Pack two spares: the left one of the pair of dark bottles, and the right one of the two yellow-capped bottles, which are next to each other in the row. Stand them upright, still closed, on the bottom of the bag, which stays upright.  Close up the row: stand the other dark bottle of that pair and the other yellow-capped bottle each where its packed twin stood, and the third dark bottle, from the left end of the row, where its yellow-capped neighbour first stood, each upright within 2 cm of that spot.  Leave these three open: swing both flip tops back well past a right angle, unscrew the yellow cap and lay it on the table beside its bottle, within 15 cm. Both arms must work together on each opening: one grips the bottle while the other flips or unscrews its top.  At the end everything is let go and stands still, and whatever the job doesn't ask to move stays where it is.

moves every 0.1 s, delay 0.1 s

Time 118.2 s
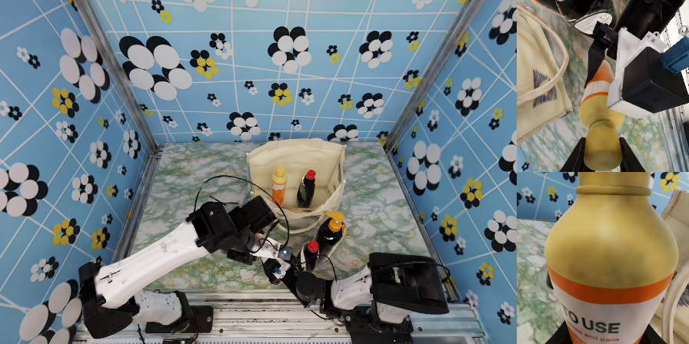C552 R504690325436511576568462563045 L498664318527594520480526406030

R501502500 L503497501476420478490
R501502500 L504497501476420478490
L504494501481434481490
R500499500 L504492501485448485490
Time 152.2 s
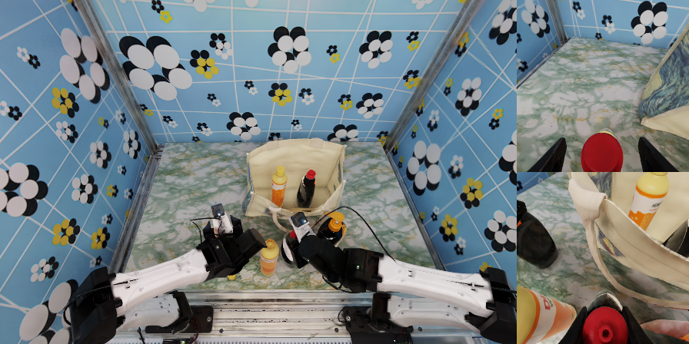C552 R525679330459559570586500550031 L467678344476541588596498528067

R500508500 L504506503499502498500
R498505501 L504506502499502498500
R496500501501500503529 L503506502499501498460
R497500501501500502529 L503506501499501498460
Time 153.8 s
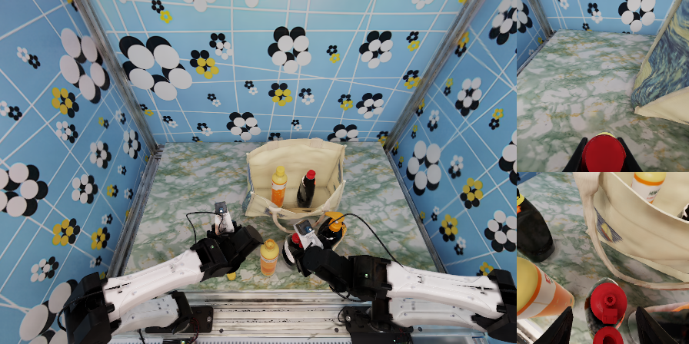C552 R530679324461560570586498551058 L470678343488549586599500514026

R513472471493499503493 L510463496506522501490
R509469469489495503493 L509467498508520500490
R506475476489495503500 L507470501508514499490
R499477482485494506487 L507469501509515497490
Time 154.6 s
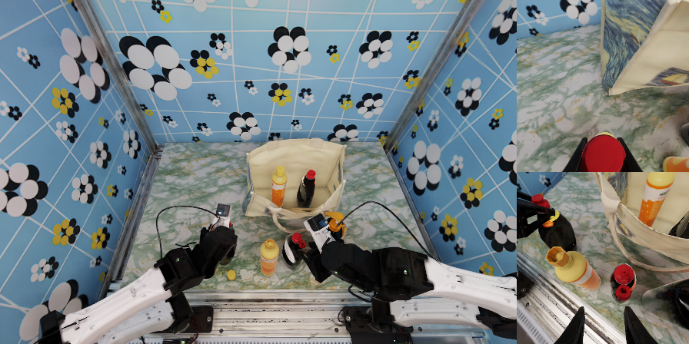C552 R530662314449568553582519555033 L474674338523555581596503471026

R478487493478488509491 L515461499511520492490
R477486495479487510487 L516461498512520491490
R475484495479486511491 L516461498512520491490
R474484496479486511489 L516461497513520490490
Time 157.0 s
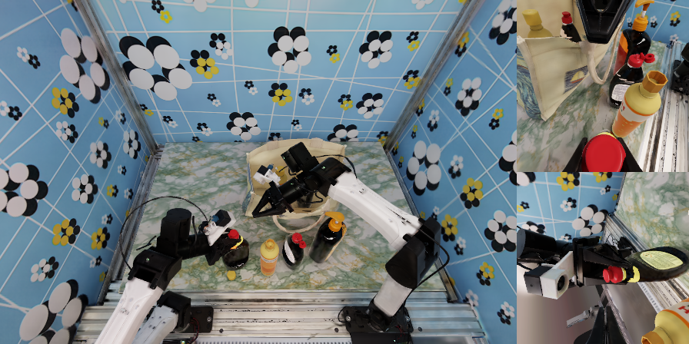C552 R496651333416541464538591516000 L483665326582544535543493410026

R491499494496497503500 L503487503507502497490
R493498494497497503500 L501494503504501499490
R495498494497497502500 L500496502
R496499493497497502500 L500498502
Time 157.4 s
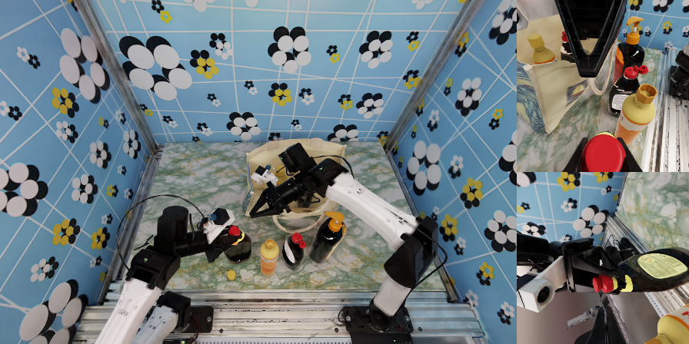C552 R494652333416540464537592515000 L484661326585539535540497408026

R496499493496497502500 L499499502
R496499494496497502500
R496499494497497502500
R498499496498498502500
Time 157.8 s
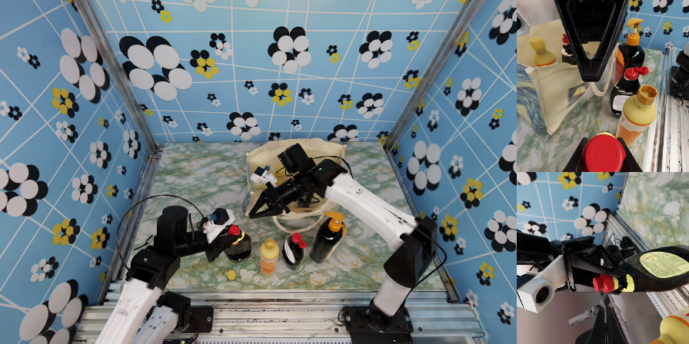C552 R494652332416539462536592514000 L484660327585539536540498408026

R499498498
hold
hold
hold
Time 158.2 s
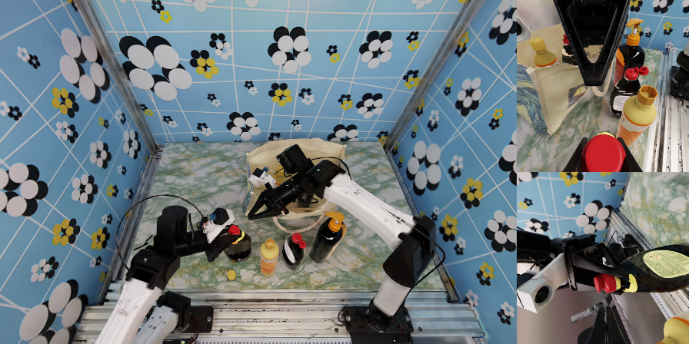C552 R493651331416537460535593513000 L484660327585539536540498408026

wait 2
R496503496
R492506492
R488509487
R486506487
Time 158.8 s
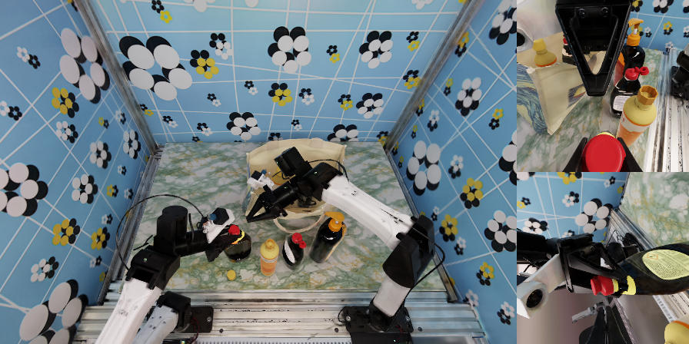C552 R491654330417537458535593512000 L484660327585539536540498408026

R486502489504502501500
R487498490505502502500
R488495493505503502500
R488494496505503502500
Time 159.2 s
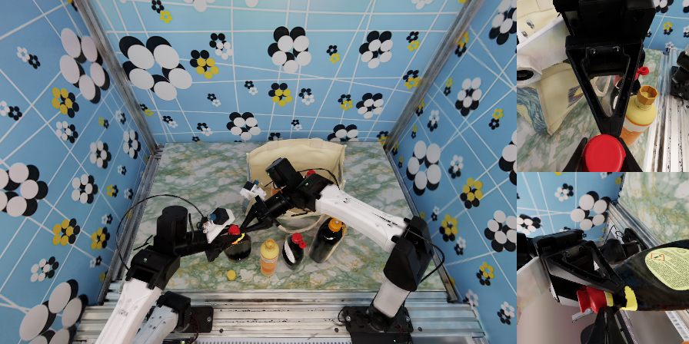C552 R487659325418537457536593510000 L484660327585539536540498408026

R485492494505502502500
R481491491505501502500 L501499499
R479485489505500503500 L502498499
R477479487505498504500 L503497499
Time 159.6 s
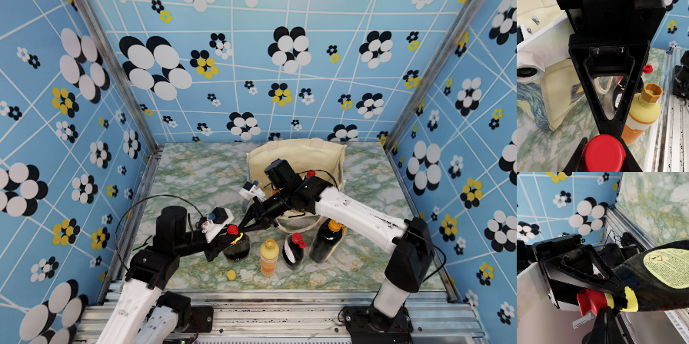C552 R485660325417539460539592508000 L483661327583540538542497409026

R476473487506497505500 L504495499501502498490
R475467485506496507500 L505495499502503498490
R474465483506495509500 L506497498501503498490
R474463482506494510500 L507500497500504498490
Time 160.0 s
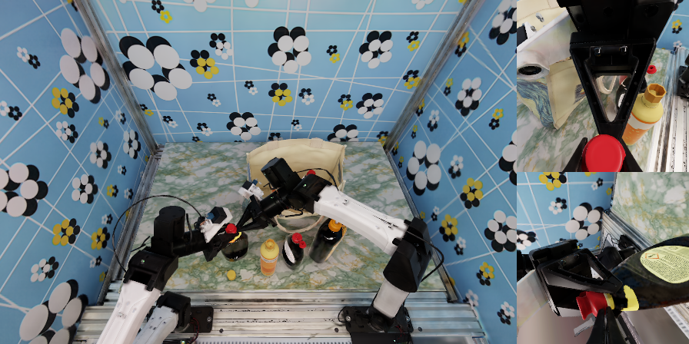C552 R484658326418544463545589506000 L482660328582540540544499410026

R485463487506492512500 L508501496499505498490
R496463491507491514500 L508502496499505498490
R497464491507491515500 L508503496498505498490
R501470492507491515500 L508504495498505498490
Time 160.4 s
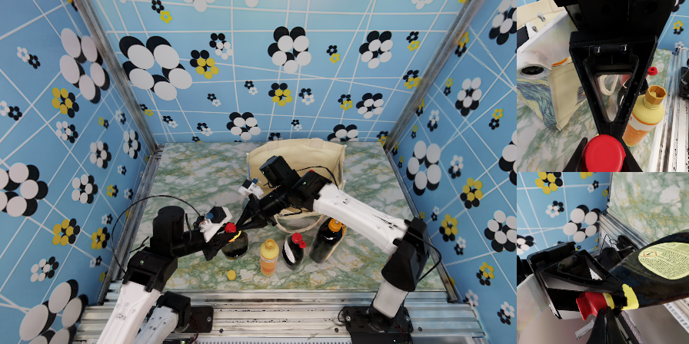C552 R484657326419546464548588505000 L481659328582539542545501411026

R505475494506492514500 L508505495497505498490
R508479495506492513500 L507506495497505499490
R507480495506493512500 L506507495496504499490
R506484497507495510500 L504507496497503499490
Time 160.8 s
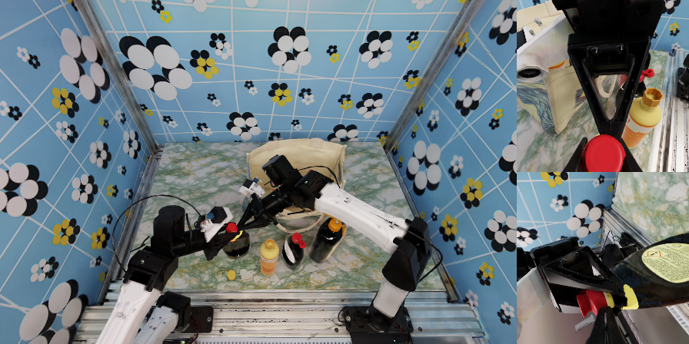C552 R485657326418542461543590507000 L483658328584538540543500410026

R504486497507496509500 L502506497497502500490
R504489498507497508500 L501506498
R504491500506498508500 L500505499
R503493500506498507500 L500505499
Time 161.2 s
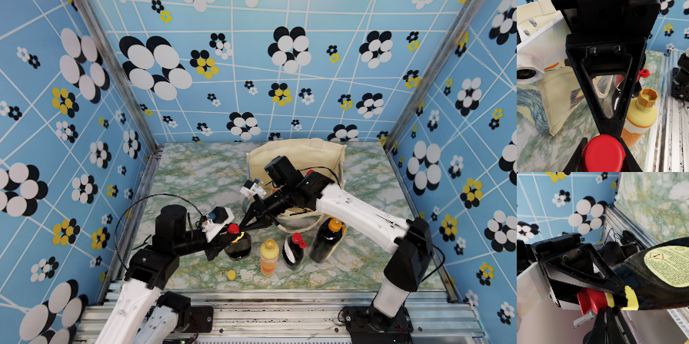C552 R487657325418540459541591509000 L484659327585538537540499408026

R502493500505498506500 L499503500
R501493500506499505500
R500492500506499505500
R501491501506500505500
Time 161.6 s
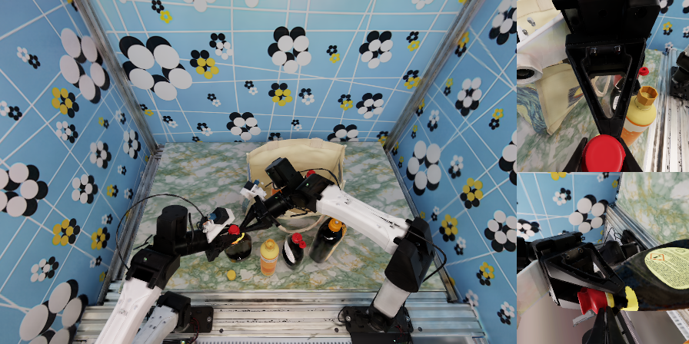C552 R487658325418539458539592509000 L484660327585539536540498408026

R501491501505500504500
R501491501505500504500
R501490501505500504500
R501491501505500504500
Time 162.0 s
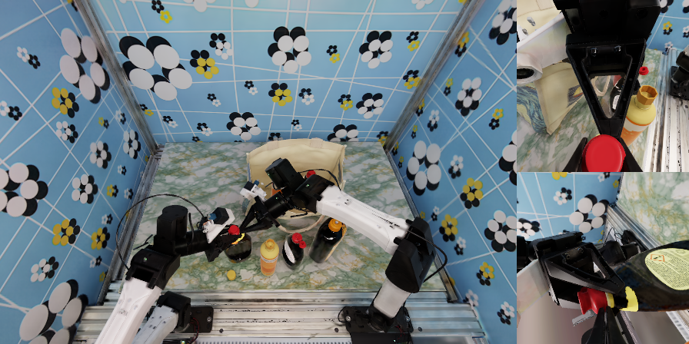C552 R487658325418539458538592510000 L484660327585539536540497408026

R501491501504500503500
R500492501504500503500
R500494501502500502500
hold
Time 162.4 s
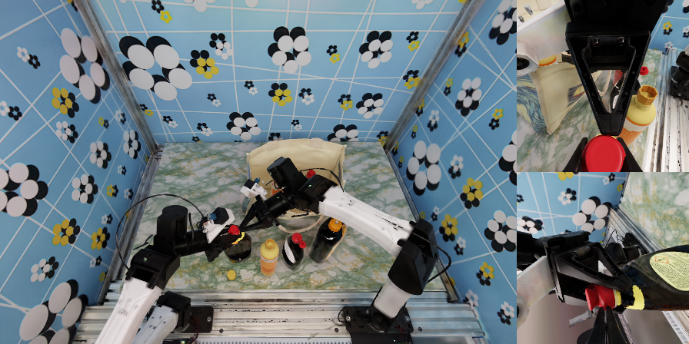C552 R487656325416537460535593514000 L484660327585539536540497408026

R500502500
R500503500
R500503500
R500503500
R500503500
R500503500
R500502501
